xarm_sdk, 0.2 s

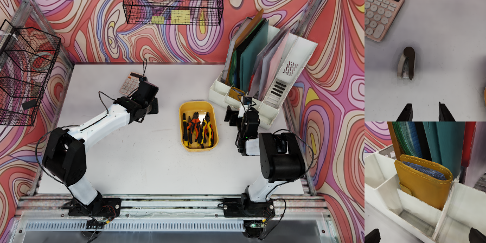R 416 -299 76, 94 -1 -34, -2 -100 -5, 91. L 406 103 128, 63 -4 -78, 2 -100 7, 27. Camera -110 -45 933, 47 0 -88, 0 -100 0
right.set_servo_cartesian([416.4, -298.8, 75.8, -172.2, -69.9, -8.6])
right.set_gripper_position(850)
left.set_servo_cartesian([405.7, 103.2, 127.7, 175.1, -38.7, 4.5])
left.set_gripper_position(249)

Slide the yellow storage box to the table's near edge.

left.set_servo_cartesian([385.8, 29.7, 111.8, 171.8, -18.1, 6.1])
left.set_gripper_position(247)
